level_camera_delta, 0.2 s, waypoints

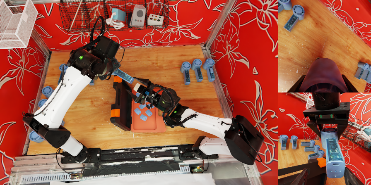R -32 616 364, -84 -6 55, 52 -39 76, 60. L -135 588 442, 1 81 59, 77 -38 51, 58. Camera 888, 0 88 47, 100 0 0

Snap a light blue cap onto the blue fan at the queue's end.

R485490515485513480501 L500502490496503502459
